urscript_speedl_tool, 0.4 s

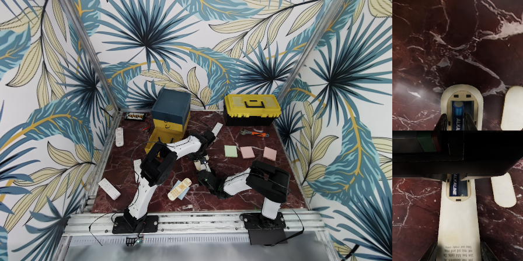R 78 886 378, -28 61 74, 93 -2 36, 43. L 40 870 458, -7 97 23, 93 -2 36, 18. Camera 901, 4 80 60, 100 -5 0

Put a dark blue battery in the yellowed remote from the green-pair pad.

speedl(in_tool([0.000, 0.000, 0.000, 0.00, 0.00, 0.00]), a=5) # right
rq_move(255) # right
speedl(in_tool([-0.019, -0.019, -0.034, 0.09, -0.46, 0.07]), a=5) # left
rq_move(210) # left
